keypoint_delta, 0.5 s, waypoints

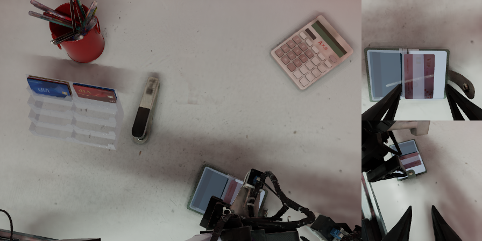R 247 752 -44, -50 75 44, 66 1 75, 37. L 106 793 -7, 13 94 30, 93 -1 -37, 79. Camera 817, -1 97 24, 100 1 0

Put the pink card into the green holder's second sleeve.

R500500500497500497503500503 L500502497498499501506500498
